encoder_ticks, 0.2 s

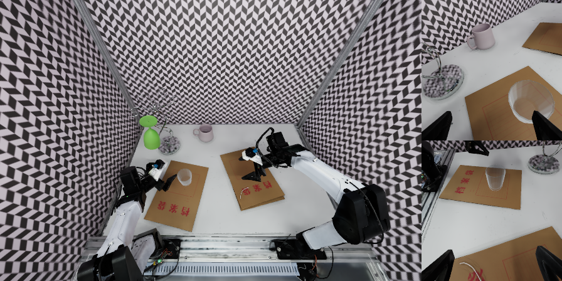R joints 16 91 69 -44 -55 -62, 293 -76 176, -1 84 -54, 100 0 -3, 93. L joints 20 59 25 -1 46 39, 303 285 138, 77 -50 -41, -60 -78 -17, 93. Camera -42 66 798, 63 1 -78, 0 -100 -1
2232,3089,2831,1545,1427,1343,93,2274,2724,2335,2037,2575,2488,93

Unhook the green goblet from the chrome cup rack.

2232,3089,2831,1545,1427,1343,94,2237,2684,2261,2330,2328,2315,94
